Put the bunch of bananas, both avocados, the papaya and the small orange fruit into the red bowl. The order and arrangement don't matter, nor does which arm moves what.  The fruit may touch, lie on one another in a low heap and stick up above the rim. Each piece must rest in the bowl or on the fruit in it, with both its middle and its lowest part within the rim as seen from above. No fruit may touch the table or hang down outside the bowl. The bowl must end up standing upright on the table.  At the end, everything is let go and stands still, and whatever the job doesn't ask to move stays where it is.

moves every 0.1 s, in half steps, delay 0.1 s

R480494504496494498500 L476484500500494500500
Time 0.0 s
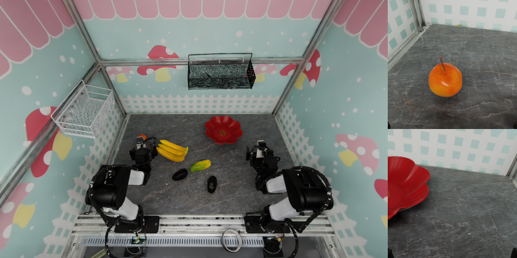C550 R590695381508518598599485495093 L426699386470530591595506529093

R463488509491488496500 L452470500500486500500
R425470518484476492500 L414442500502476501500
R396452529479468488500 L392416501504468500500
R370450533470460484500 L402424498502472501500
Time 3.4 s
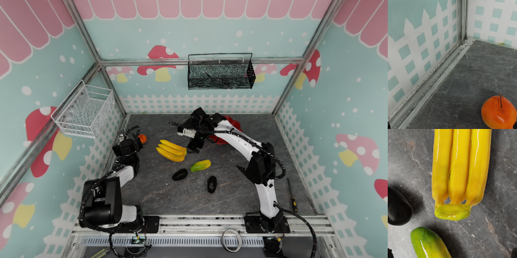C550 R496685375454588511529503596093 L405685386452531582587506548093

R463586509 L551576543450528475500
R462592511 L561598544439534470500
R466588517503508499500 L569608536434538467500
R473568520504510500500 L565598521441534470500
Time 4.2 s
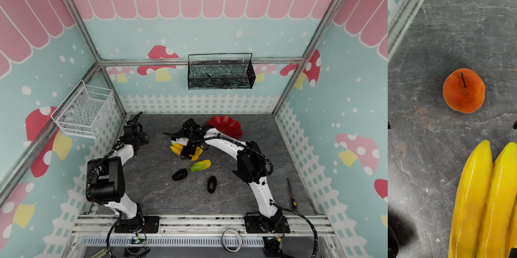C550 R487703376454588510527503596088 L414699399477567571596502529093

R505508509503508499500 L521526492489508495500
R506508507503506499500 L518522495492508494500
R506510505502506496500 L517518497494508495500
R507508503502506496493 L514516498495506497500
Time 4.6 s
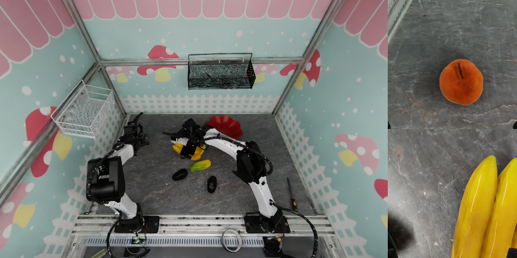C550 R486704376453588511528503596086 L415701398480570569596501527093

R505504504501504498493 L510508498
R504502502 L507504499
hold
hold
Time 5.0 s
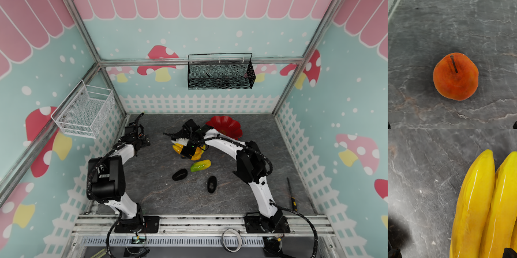C550 R487705377455588512530502595080 L416703398482571568597500525093

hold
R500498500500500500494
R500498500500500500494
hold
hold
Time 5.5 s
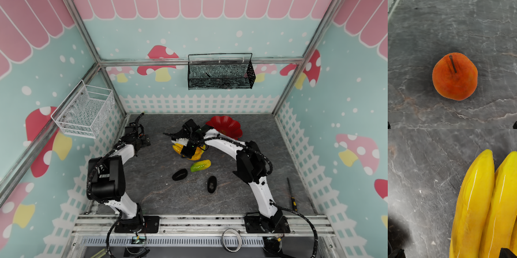C550 R487705377455588512530502595074 L417703398482571568597500525093

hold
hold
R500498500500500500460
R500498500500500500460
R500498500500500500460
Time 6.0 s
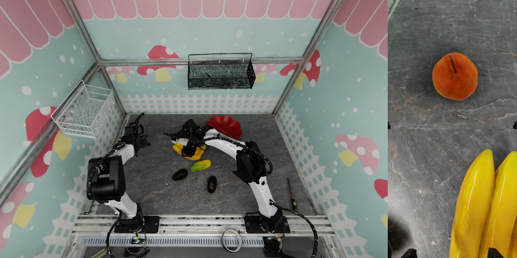C550 R487705377455588512530502595045 L417703398482571568597501525093

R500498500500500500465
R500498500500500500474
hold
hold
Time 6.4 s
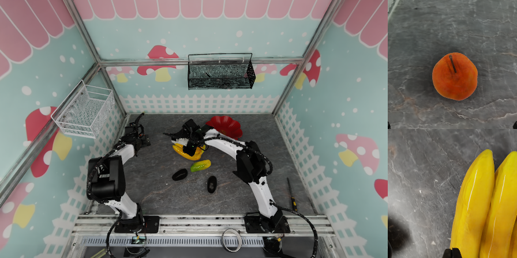C550 R487705377455588512530502595000 L417703398482571568597501525093

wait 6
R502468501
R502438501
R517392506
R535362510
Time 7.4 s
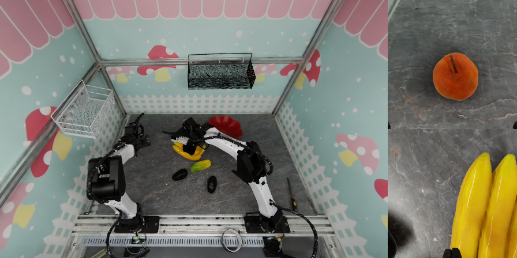C550 R487699377455588512530502595000 L417703398482571568597501525093

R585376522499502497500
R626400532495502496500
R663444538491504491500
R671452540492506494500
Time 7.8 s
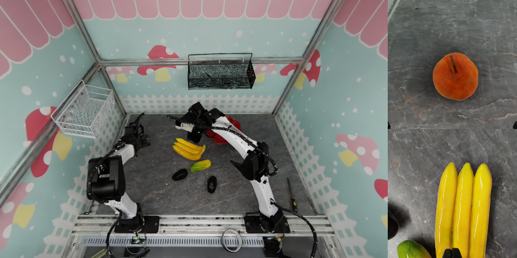C550 R497680384454587517534500594000 L416703398482571568597501525093

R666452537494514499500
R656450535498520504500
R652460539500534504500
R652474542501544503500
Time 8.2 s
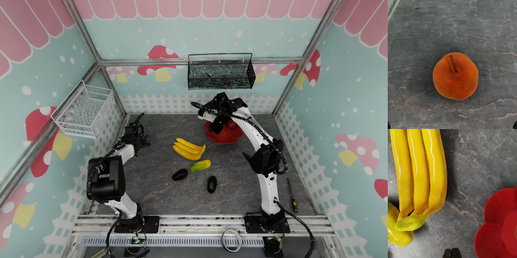C550 R526676395460589520548502588000 L417703398482571568597501525093

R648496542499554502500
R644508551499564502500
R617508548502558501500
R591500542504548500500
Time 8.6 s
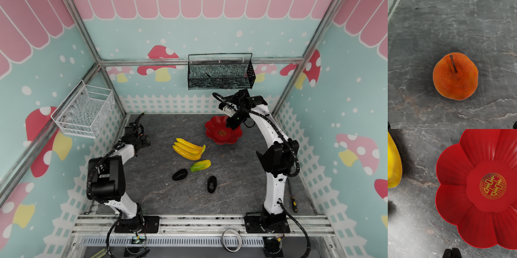C550 R550676402467590528571504570000 L417703398482571568597501525093

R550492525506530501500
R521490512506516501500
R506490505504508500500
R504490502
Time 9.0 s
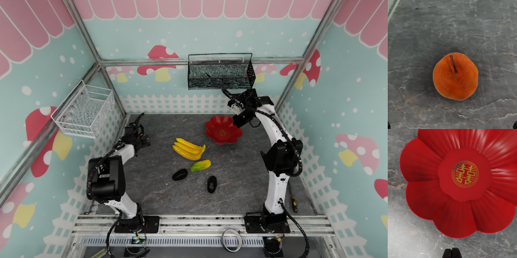C550 R559677406473590533581503558000 L417703398482571568597501525093

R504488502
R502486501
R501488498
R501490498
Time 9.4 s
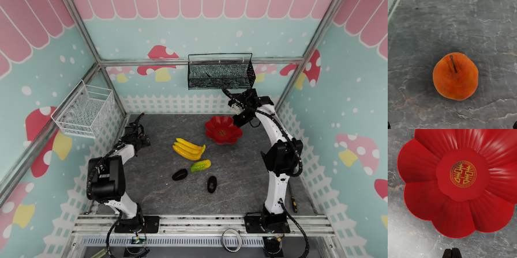C550 R560677406473590534582503557000 L417703398482571568597501525093

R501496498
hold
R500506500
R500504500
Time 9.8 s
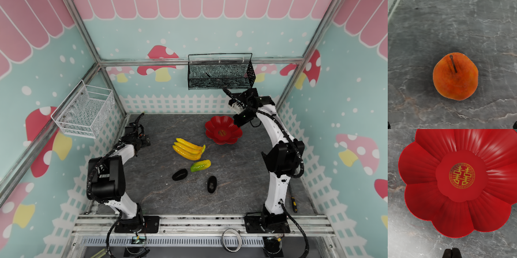C550 R560675406473589536582502557000 L417703398482571568597501525093

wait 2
R480508486499488502540
R458512472499478502540
R422520444498460504540
R390516427501446507540
